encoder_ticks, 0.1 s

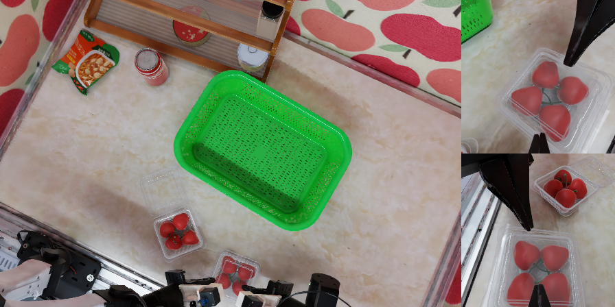R joints 13 71 27 -35 -53 -77, 150 -129 81, -8 81 -59, 99 10 1, 0. L joints -80 87 35 7 -23 -19, 126 -44 69, 49 -58 -66, -78 -62 -3, 0. Camera 335 -3 966, 9 4 -100, 43 -90 0
2198,2850,2359,1644,1440,1174,0,1136,3038,2442,2126,1783,1831,0

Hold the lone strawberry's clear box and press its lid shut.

2196,2854,2359,1656,1419,1167,0,1132,3030,2444,2193,1757,1830,0
